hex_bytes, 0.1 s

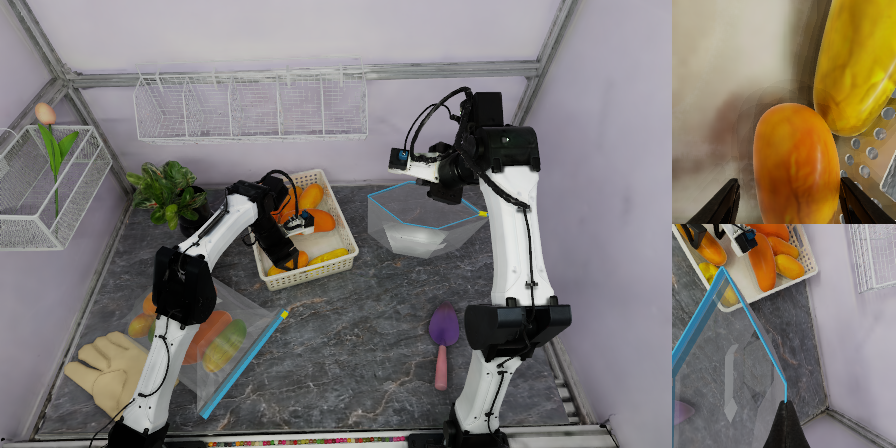R 168 535 544, -36 77 52, 19 -48 85, 1. L -135 829 556, 28 96 -8, 54 -23 -81, 68. Camera 875, 0 77 63, 100 1 0

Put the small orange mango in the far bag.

800800800800800800FFF8078048277FE80A80741F
